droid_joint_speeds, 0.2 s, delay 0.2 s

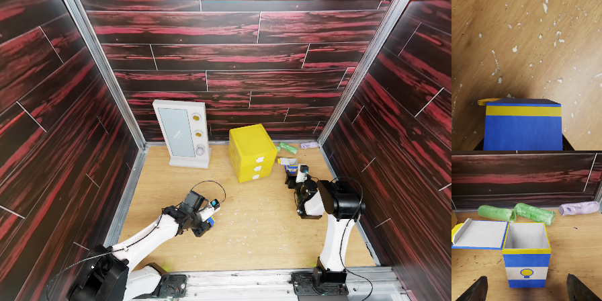R joints -3 124 38 77 0 1, 481 -324 66, 98 -5 -17, -5 -100 -1, 68. L joints -31 73 38 -33 10 21, 217 140 69, 24 -34 -91, -81 -59 1, 49. Camera -76 60 882, 66 -2 -75, -2 -100 1

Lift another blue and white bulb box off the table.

[0.00, 0.00, 0.00, 0.00, 0.00, 0.00, 0.22, -0.43, 0.32, 0.11, 0.35, -0.43, -0.75, 0.46]
